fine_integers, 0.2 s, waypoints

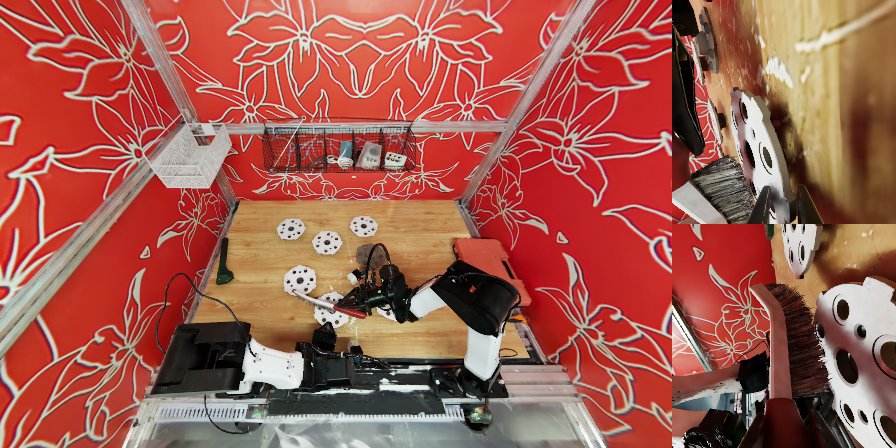R 193 50 81, -19 96 -19, -9 -21 -97, 30. L 143 94 29, 81 -16 -57, -55 12 -82, 15. Camera -60 64 791, 64 1 -76, 0 -100 -1
19331,5012,8067,-17719,-555,2306,2991,14286,9380,2896,-14788,18293,-9550,1450

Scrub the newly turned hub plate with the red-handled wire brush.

19527,4713,6797,-17951,-270,2473,0,14293,9379,2912,-14772,18291,-9534,1064
